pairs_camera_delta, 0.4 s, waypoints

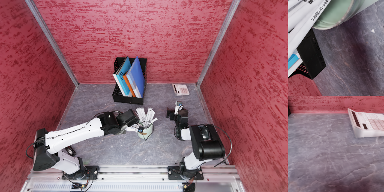R 227 96 934, -1 -51 86, 100 -1 1, 97. L -111 144 756, 3 1 100, -32 95 0, 33. Camera 882, 0 -64 -77

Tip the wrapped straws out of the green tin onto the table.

L: position x=+60 y=+14 z=-26 rotation rx=-4.0 ry=-9.2 rz=+31.7 grip=-1
